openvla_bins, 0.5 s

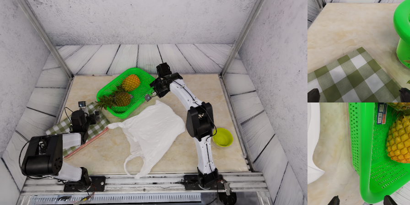R 5 -75 987, -39 15 91, -62 -77 -14, 55. L -398 62 983, -17 -45 88, 98 -12 13, 94. Camera 923, 0 -55 -83

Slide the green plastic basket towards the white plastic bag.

128 128 128 128 128 128 146 128 128 128 128 128 128 253
